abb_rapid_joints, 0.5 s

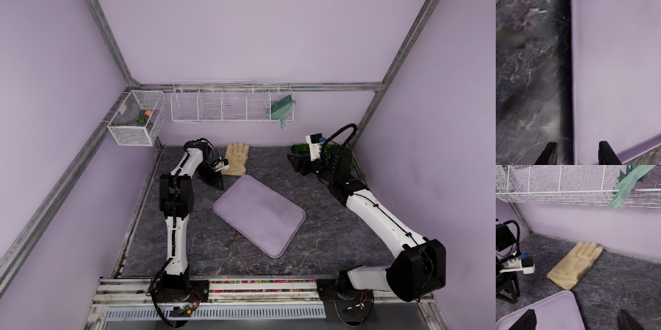R joints 16 78 63 -2 -20 8, 409 -130 301, 77 58 -26, 52 -82 -25, 61. L joints -6 133 117 -80 25 33, 419 193 64, -16 -42 -89, -57 -70 43, 30. Camera -121 64 888, 64 -1 -77, -1 -100 0
T_ROB_R: MoveAbsJ [16.2,78.1,63.2,-1.7,-20.0,8.1], vmax, fine, tool0;
T_ROB_R: g_MoveTo 60.9;
T_ROB_L: MoveAbsJ [-5.6,133.5,116.6,-79.6,25.3,33.3], vmax, fine, tool0;
T_ROB_L: g_MoveTo 30.3;

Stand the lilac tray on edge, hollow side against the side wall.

T_ROB_R: MoveAbsJ [16.2,78.1,63.1,-1.7,-20.0,8.1], vmax, fine, tool0;
T_ROB_R: g_MoveTo 60.4;
T_ROB_L: MoveAbsJ [-7.1,136.1,116.3,-79.6,23.1,32.7], vmax, fine, tool0;
T_ROB_L: g_MoveTo 24.9;
